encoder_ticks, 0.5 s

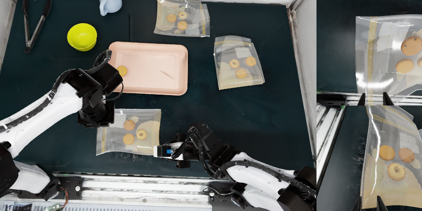R joints 46 70 12 17 -31 -37, 124 -46 52, 6 83 -56, 98 4 18, 16. L joints -38 91 68 -71 4 -42, 194 142 103, -12 -2 -99, 9 -100 1, 20. Camera -23 -38 918, 33 1 -94, 3 -100 0
2575,2839,2183,2241,1690,1631,16,1618,3080,2816,1237,2099,1575,20

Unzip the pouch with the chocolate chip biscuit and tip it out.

2579,2837,2181,2268,1688,1640,16,1615,3058,2806,1241,2075,1561,20
